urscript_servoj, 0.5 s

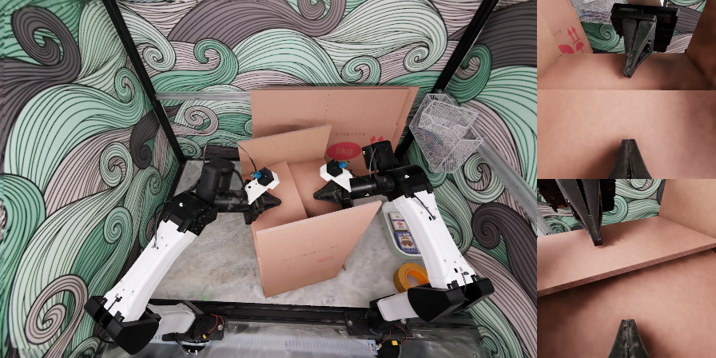R joints 12 85 102 -73 -57 -51, 264 -99 376, 12 88 -45, 99 -13 1, 0. L joints -33 77 92 -47 39 23, 239 20 387, 21 -89 -41, -98 -22 -2, 0. Camera -110 38 911, 64 0 -77, -2 -100 -2
servoj([0.2150, 1.4829, 1.7874, -1.2822, -0.9932, -0.8900]) # right
rq_move(255) # right
servoj([-0.5720, 1.3482, 1.5993, -0.8155, 0.6782, 0.3967]) # left
rq_move(255) # left

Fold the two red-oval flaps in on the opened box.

servoj([0.2305, 1.4491, 1.6997, -1.2203, -0.9708, -0.8669]) # right
servoj([-0.5894, 1.3620, 1.5492, -0.8136, 0.6497, 0.4079]) # left
